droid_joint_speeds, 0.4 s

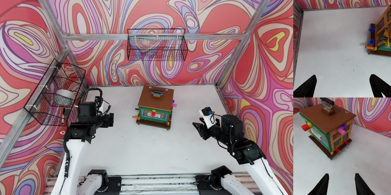R joints 18 39 47 -40 -9 -10, 235 -201 265, 76 41 -51, 50 -86 5, 43. L joints -3 56 61 -51 1 2, 280 288 257, 69 -4 -72, -6 -100 0, 86. Camera -119 63 905, 63 -1 -77, -2 -100 -1

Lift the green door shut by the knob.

[0.00, 0.00, 0.00, 0.00, 0.01, 0.01, 0.53, 0.00, 0.00, 0.00, 0.00, 0.00, 0.00, 0.05]
